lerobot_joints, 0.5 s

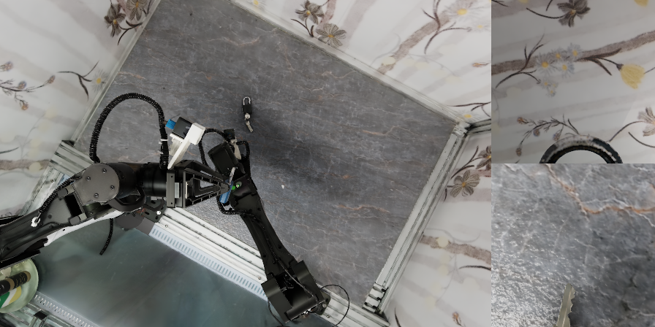R joints 58 118 85 -32 5 22, 266 95 46, 29 28 -91, 58 -81 -7, 28. L joints -35 52 58 -3 29 -79, 206 55 432, 43 -90 4, -24 -7 97, 37. Camera 234 31 920, 5 2 -100, 48 -87 1
{"right_j1.pos": 57.5, "right_j2.pos": 118.4, "right_j3.pos": 84.7, "right_j4.pos": -32.3, "right_j5.pos": 5.3, "right_j6.pos": 21.8, "right_grip.pos": 29, "left_j1.pos": -34.7, "left_j2.pos": 51.6, "left_j3.pos": 58.3, "left_j4.pos": -3.0, "left_j5.pos": 29.0, "left_j6.pos": -79.3, "left_grip.pos": 39}

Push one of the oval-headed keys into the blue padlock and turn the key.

{"right_j1.pos": 58.0, "right_j2.pos": 122.0, "right_j3.pos": 83.6, "right_j4.pos": -28.0, "right_j5.pos": 4.4, "right_j6.pos": 22.7, "right_grip.pos": 30, "left_j1.pos": -34.7, "left_j2.pos": 51.6, "left_j3.pos": 58.3, "left_j4.pos": -3.0, "left_j5.pos": 29.0, "left_j6.pos": -79.3, "left_grip.pos": 26}
